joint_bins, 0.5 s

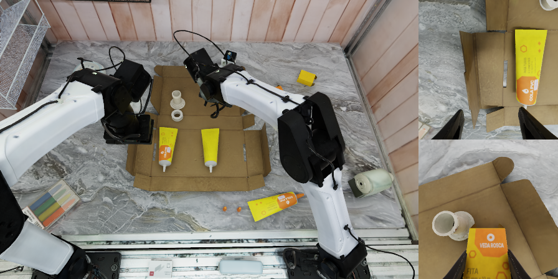R joints 35 135 110 -40 31 50, 493 -60 55, 58 -21 -79, -37 -93 -2, 42. L joints -24 98 74 -62 -2 -22, 301 179 98, 9 -1 -100, -2 -100 0, 63. Camera -5 8 702, 45 -3 -89, -2 -100 3

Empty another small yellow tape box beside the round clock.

126 126 142 105 115 132 112 128 128 128 128 128 128 173
